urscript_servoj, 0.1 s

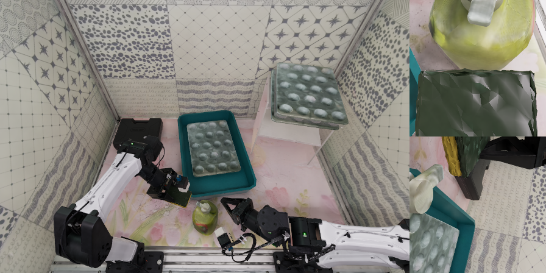R joints 81 50 34 -3 30 -83, 137 -13 240, 63 72 -31, 18 25 95, 2. L joints -15 80 70 -82 33 95, 186 161 188, -19 -53 -82, -94 33 0, 51. Camera -119 55 884, 64 0 -77, 0 -100 0
servoj([1.4128, 0.8813, 0.5955, -0.0541, 0.5221, -1.4442]) # right
rq_move(249) # right
servoj([-0.2628, 1.4039, 1.2219, -1.4358, 0.5755, 1.6571]) # left
rq_move(116) # left

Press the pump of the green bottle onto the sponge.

servoj([1.4405, 0.9020, 0.5724, -0.0057, 0.5099, -1.4310]) # right
rq_move(252) # right
rq_move(128) # left
